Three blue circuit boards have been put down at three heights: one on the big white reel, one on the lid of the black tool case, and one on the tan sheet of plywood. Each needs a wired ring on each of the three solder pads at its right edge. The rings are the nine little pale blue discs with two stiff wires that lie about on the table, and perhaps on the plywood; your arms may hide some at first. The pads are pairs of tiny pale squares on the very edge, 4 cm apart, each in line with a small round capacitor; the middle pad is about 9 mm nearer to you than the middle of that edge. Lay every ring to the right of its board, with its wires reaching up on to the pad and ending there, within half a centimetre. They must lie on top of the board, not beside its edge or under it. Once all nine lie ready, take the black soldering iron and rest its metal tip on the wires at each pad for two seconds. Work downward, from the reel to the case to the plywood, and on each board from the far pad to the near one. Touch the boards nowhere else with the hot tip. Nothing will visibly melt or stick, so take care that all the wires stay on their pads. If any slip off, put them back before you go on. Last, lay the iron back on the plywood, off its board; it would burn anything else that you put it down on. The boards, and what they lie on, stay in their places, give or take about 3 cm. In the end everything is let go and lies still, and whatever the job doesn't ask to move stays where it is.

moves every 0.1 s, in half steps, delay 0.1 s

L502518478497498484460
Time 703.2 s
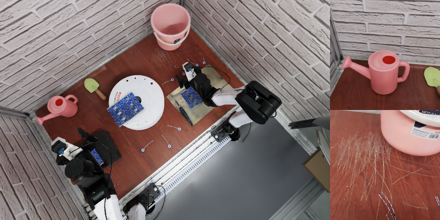C577 R524706353454540579582485556089 L404659259433530568571499570089

L505534456492494469460
L511550437489492457473
L515550429488488451493
R502500504487500491460 L519548430490488449500
R503502508475500482460 L521546432490488447500
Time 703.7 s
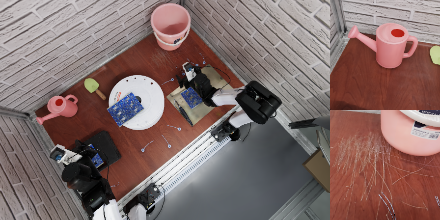C577 R524706353454541579582485556080 L404667250437547562566491574044

R501496514464500477473 L523550430490486447500
R501494512460498475493 L525552430488484445500
R508512503452498469500 L529552428488482447500
R516528493447498466500 L529552428488480447500
R517530489445498466500 L529554428486480449500
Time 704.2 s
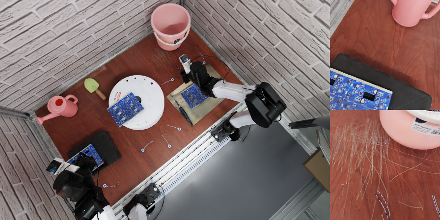C577 R523703358460560570580485558043 L406677237449569551553478582044

R517534487443496466500 L529556428484478449500
R517538485443496464500 L527556428484478449500
R519534485443496464500 L527554426482476449500
R519528483443496464500 L529552426482476451500
R521524482445496464500 L529550428481474453500
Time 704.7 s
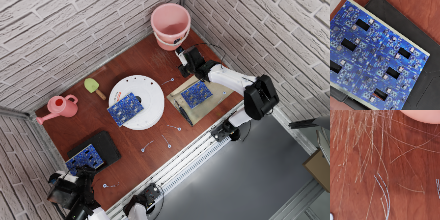C577 R522703361473583549577488563043 L409689222465587536532475591044

R522522478445494466500 L531548428481474455500
R524520476443494466500 L529548428479472455500
R526518474443494466500 L529546426477472458500
R526516474443494466500 L527544426475472460500
R528514468456496473500 L522528446480480471500
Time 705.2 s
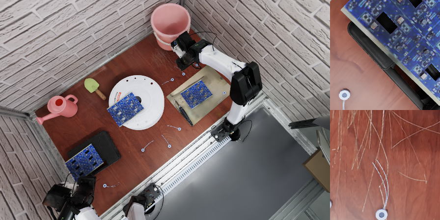C577 R522704364487596524574493566043 L412700209485597520510481598043

R527512464462496477500 L520522450480480475500
R527510464466496480500 L519520453480482479500
R518506475471496484500 L518522451480480477500
R517506481477498488500 L517520457482484479500
R517514479481498489500 L518518467487488485500
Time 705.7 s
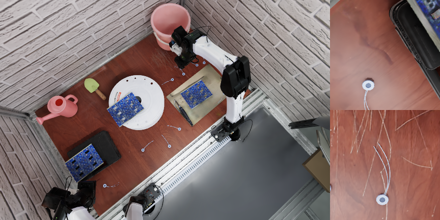C577 R523705364497600508573497568043 L413706202495599510498490599043

R517518479483498491500 L516518475489492489500
R513520485485498493500 L518520479491492489500
R511522487487498493500 L519524481491494489500
R509520489488498495500 L517526483493494490500
R507518489490498495500 L515524483493494490500
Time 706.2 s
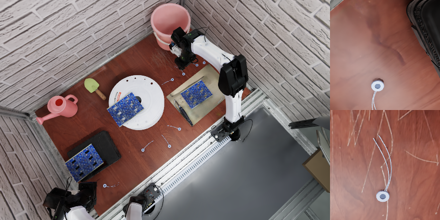C577 R524708363500600503573498569043 L413709200498600507495493600043

R507518491490498497500 L513522483493494492500
R507514491492498497500 L513516485493494492500
R507510491492498497500 L513510485493494492500
R507508491492498497500 L513506487493494492500
R507508491492500497500 L515506487493496490500
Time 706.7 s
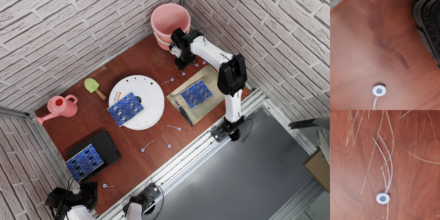C577 R524710363501600501572498569043 L413712199498600506494493600043

R507508491492500497500 L515506487493496490500
R507506491494500496500 L515506487493496490500
R507504491494500498500 L515504487495496492500
R506500494 L513502489496496494500
R504500496 L510500493
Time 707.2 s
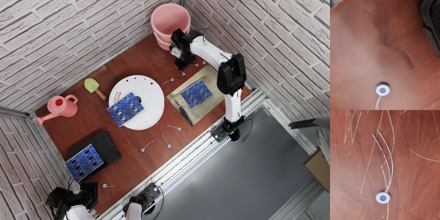C577 R524711362502600499572499569043 L414712198500600505492495600043

L508500497
L506500500
hold
hold
hold
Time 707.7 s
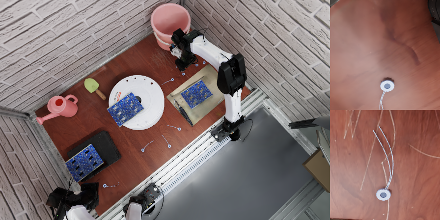C577 R525711361502600498572500569043 L415712197502600503491497600043

hold
R498514496
R497528490500502500500
R497526490
R499526488 L502512502
R498520494 L504520502
R499520492502504500500 L504524504
R499518492 L496520506
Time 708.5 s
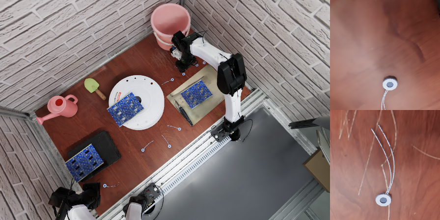C577 R525714361503600497572500569043 L417715197504600503491498600043

R497514492 L491516509502502506500
R498512494 L491516509502502506500
R498512494 L493518509502502506500
R497512492 L493518509
R497510492 L493512509
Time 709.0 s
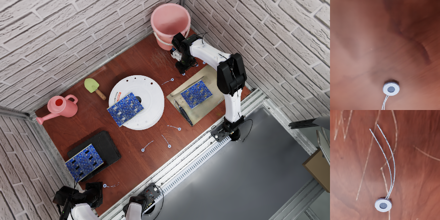C577 R526717360503600497573500569043 L418718197504600503491498600043

R497506492 L489506509
R497504492 L488504507
R497504492 L490502507
R497504492 L492502505
R498500494 L492502505
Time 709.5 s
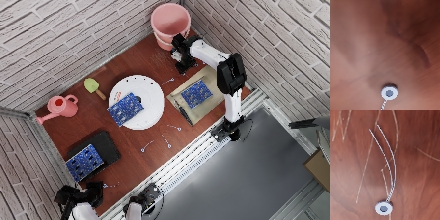C577 R526718360502600498573500568043 L418719197503600503491497600043

R498496498 L494502504
R500494500 L496502504
R502492502
R502492502
R500490502
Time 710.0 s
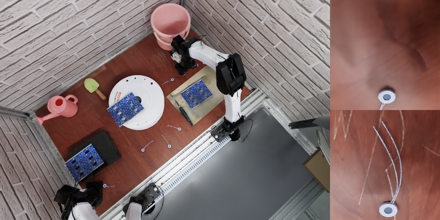C577 R525719359503600497574500568043 L417719198501600503492497600043

R500490502
R500492502
R500496500
hold
hold
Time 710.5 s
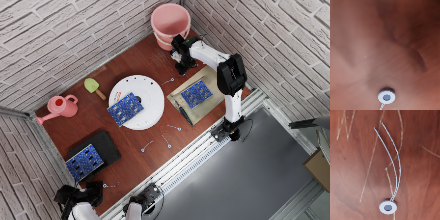C577 R525718359502600498574500568043 L417719198501600503492497600043

hold
R506514502500502500493 L504516502500500500493
R510526503500502500493 L508528501502500500493
R510526505 L508530501
R505526508 L502526504
R501524510 L492522505
R501522510 L492516505
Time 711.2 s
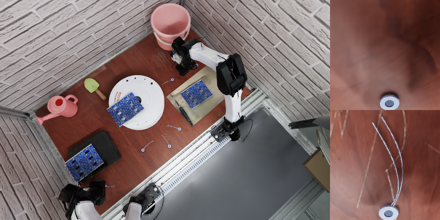C577 R526721358502600498574500568037 L419724198503600503491497600037

R503522508 L494514504
R503524508 L494512504
R504530504 L496514502
R506532504 L498516502
R506534504 L498516502
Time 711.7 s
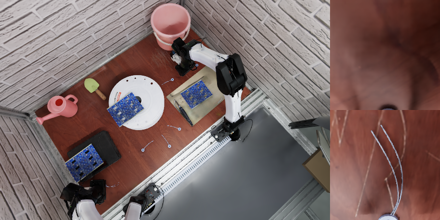C577 R525723359501600499574500568037 L418727198502600504491497600037

R506536504 L498518502
R506534504 L498512502
R506532502 L496506502
R506530502494500496500 L496502502
R508528501494500496500 L496502502
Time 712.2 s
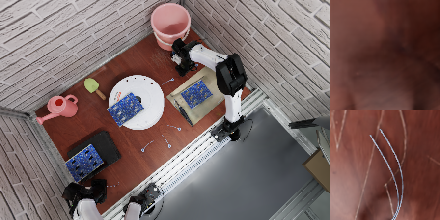C577 R525724359500600500574499568037 L419729198502600504491497600037

R508528499494500496500 L496502502
R508528499494500496500 L496502502
R508526499496500496500 L496502502
R504516502 L496504502
R502506502 L496504502
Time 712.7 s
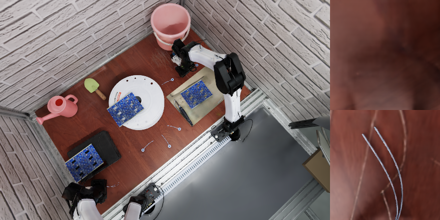C577 R526727359502600498574500567037 L419729198502600504491497600037

R502506502 L496502502
R502506500 L496504502
R502506502 L496502502
R502506502 L496504502
R502506500 L496502502
R502506500 L496502502
R502506500 L496502502
R502506500 L496502502
R502506500 L496502502
R502506500498502500491 L496504502
R502506500498502500491 L496504502
R502506498498500500495 L496502502
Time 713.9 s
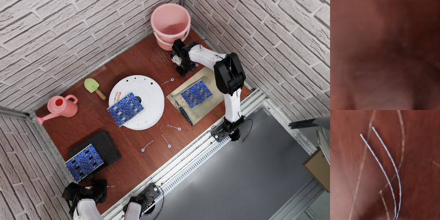C577 R526727360502600498574500567030 L419729198502600504491497600037

R500506494
R500506496
R500506496
R500506496
R500506496
R500506496498500498492
R500506496498500498492
R500506494498500498495
R500506494
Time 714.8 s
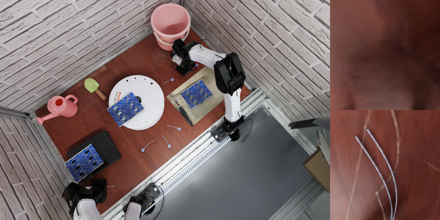C577 R526727360502600498574500567021 L419729198502600504491497600037

R500506494
R500506494
R500506494
R500506494
R500506494498500498490
R500506494498500498490
R500506494498500498494
R500506494
R500506494
R500506494
R500506494498500500506
R500506494
R500496494 L500504500
R502490494 L500506500
R500484494 L500506500
R500478496 L500508500
R500472496 L500508500
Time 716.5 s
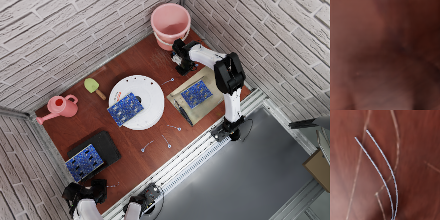C577 R526727360502600498574500567016 L419729198502600504491497600037

R500466496 L500508500
R500460496 L500510500
R500462496 L500510500
R498462498 L500510500
R494464502 L500510500
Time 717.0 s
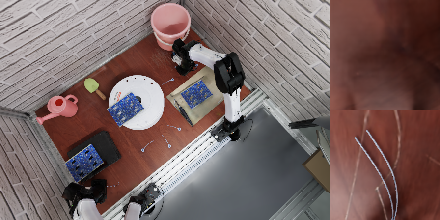C577 R527726359503600496574500567016 L419729198502600504491497600037

R494464502 L500510500
R494464504 L500510500
R494464504 L500510500
R492468505504500504500 L500510500
R494472504506500504500 L500510500
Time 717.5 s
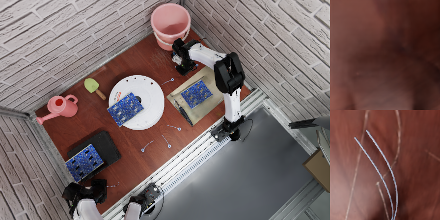C577 R527725359504600496574500567016 L419729198502600504491497600037

R494476502506500504500 L500510500
R494478502504500504500 L500510500
R496482502 L500510500
R498492502 L500510500
L500510500
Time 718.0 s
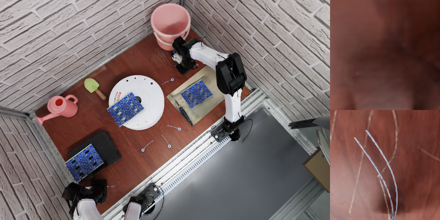C577 R527722360503600497574500567016 L419729198502600504491497600037

L500510500
L500510500
R508494497500494502500 L500510500
R518488493500486502500 L500510500
R539486481500470502500 L500510500
R558490472498458502500 L500510500
R570496467498450502500 L500510500500500500491
R566500471498444502500 L500510500500500500491
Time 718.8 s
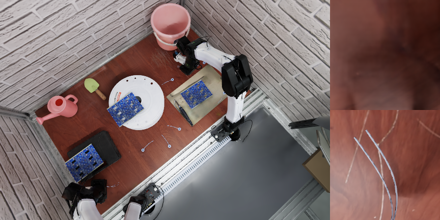C577 R533718357502600498565500576016 L419729198502600503491497600035

R562502471498442504500 L500504500500500500495
R560502472498440506500
R562504469498438506500 L502504500500500498491
R562502469498438506500 L502504500500500498491
R560502470498436506500 L502504500500500498495
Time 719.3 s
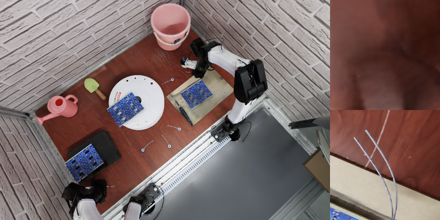C577 R545716351501600498541501591016 L418729198501600503491497600025

R560502468498436506500 L502502500
R562504465498436506500 L502502502500500498491
R562504463498436506500 L502502502500500498491
R558506466498440506500 L502502500500500498495
R550508466496444504500
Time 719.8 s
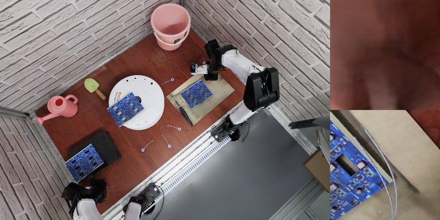C577 R560713346498600500505501600016 L418729198501600503491497600016

R540508469496452504500
R532510470494458504500 L502492502
R526512470492466505500 L502484502500500498506
R522512470492472503500 L502478502
R518514469490476503500 L502472502
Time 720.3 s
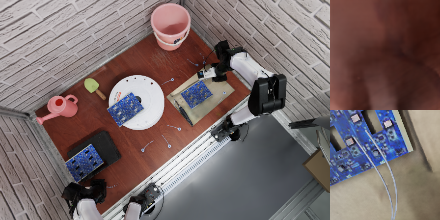C577 R568712344497600502482498598016 L418729198501600503491497600016

R516514469490480503500 L500466500
R518514469490482503500 L496462500
R518514469490484503500 L496460500
R514514471490486503500 L496462500
R508514473490490503500 L496468500
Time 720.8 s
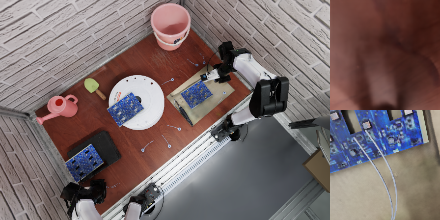C577 R572711342496600502470497595016 L419727198503600503491497600016

R502516476490494501500 L496474500
R502516476488496501500 L496476500
R502516476488498501500 L494476500
R502516476490498501500 L494480500
R500514478490498501500 L496488500
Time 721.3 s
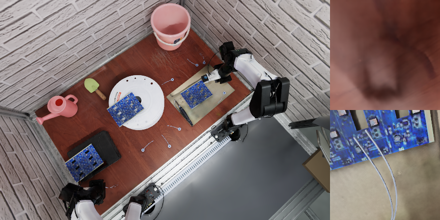C577 R572712341496600501467498594016 L418724198503600504491496600016

R501510486492500501500
R500504494
R500504498
R500504500
R500504500
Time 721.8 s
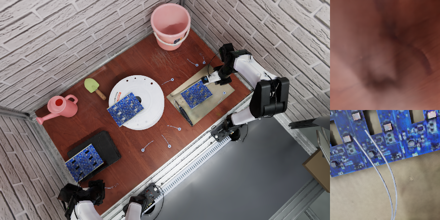C577 R572712339495600498467501594016 L419723198503600504491497600016

hold
hold
hold
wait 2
L498494500500496502500
L498486500500490502500
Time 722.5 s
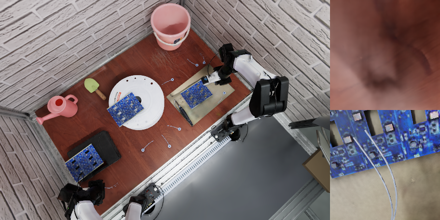C577 R572713339495600497467501594016 L418723198502600504491496600016

L500488500500480500500
L502494498500472500500
L506502498500462498500
L508506495500454498500
L508508495500448498500
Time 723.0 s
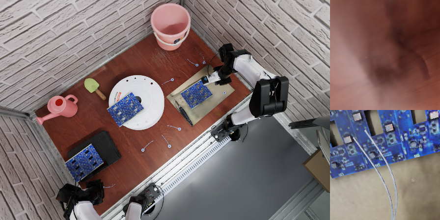C577 R572713339495600497467502594016 L417722198501600504477496597016

L508510495500444498500
R517514509 L508514495500442498500
R529528516 L508516495500444498500
R527528516 L508516495500458498500
R523530514 L510518495500460496500
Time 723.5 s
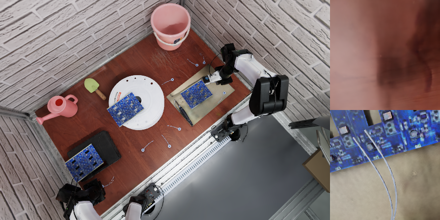C577 R575715340495600496470503595016 L417722199499600505448495585016

R519528513506494502500 L514520495498462494500
R521530513504496500500 L516522493498464494500
R515524511504496500500 L516520493498474494500
R505522510504494500500 L516524493498480494500
R502522506504494500500 L516526493498482494500
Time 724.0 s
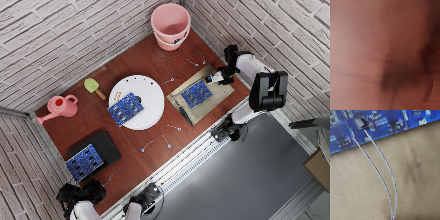C577 R579720342495600496470502595016 L416722199497600506432494573016

R502524504504494500500 L516528493498484494500
R502524504 L516528493498486494500
R502524504 L514528493498486494500
R502524504 L514528493498486494500
R502518504 L516524493498488494500
